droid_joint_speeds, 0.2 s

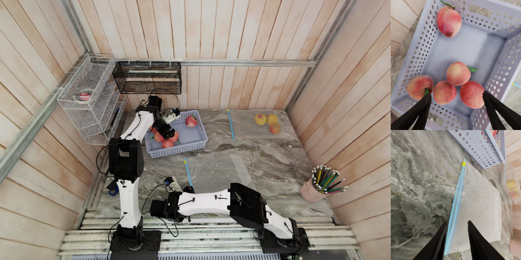R joints 81 134 103 -66 47 46, 189 92 60, 71 -20 -68, 36 -72 59, 37. L joints -7 124 110 -53 14 44, 504 205 129, 35 -28 -90, -79 -61 -12, 91. Camera -117 72 882, 63 -2 -77, -2 -100 1

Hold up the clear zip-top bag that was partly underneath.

[-0.09, 0.25, 0.17, 0.03, 0.13, -0.04, 0.66, 0.00, 0.00, 0.00, 0.00, 0.00, 0.00, 0.01]
